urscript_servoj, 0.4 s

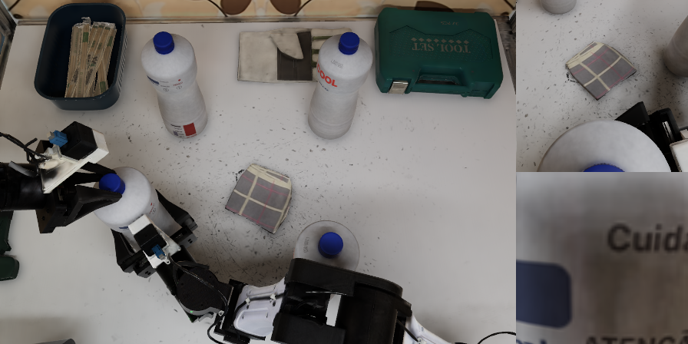R joints 74 133 64 76 36 -8, 245 197 133, 78 61 10, 61 -79 7, 77. L joints 8 71 71 -77 50 68, 242 208 254, 25 -74 -63, -93 -36 5, 30. Camera -1 -2 854, 40 1 -92, 0 -100 -1
servoj([1.2921, 2.3275, 1.1120, 1.3247, 0.6301, -0.1431]) # right
rq_move(38) # right
servoj([0.1322, 1.2410, 1.2376, -1.3368, 0.8798, 1.1883]) # left
rq_move(171) # left

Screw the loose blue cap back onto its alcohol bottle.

servoj([1.2906, 2.3582, 1.1043, 1.4044, 0.5604, -0.1000]) # right
rq_move(86) # right
servoj([0.1359, 1.2754, 1.2576, -1.4046, 0.8949, 1.3472]) # left
rq_move(218) # left
